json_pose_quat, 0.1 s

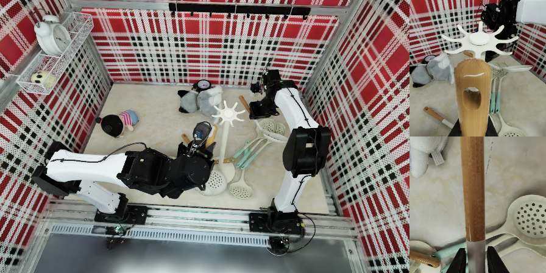R 409 -221 165, 26 22 -94, 32 -94 -13, 20. L 127 -34 367, 84 -46 -31, -49 -87 -2, 20. Camera -196 -35 885, 56 3 -83, 6 -100 1
{"right": {"position": [0.409, -0.221, 0.165], "rotation": [0.091, -0.973, -0.152, -0.150], "gripper": 0.020}, "left": {"position": [0.127, -0.034, 0.367], "rotation": [0.141, 0.781, -0.207, 0.572], "gripper": 0.020}}

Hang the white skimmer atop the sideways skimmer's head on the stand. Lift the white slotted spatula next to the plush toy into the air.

{"right": {"gripper": 0.000}, "left": {"position": [0.135, -0.038, 0.366], "rotation": [0.131, 0.784, -0.200, 0.573], "gripper": 0.000}}
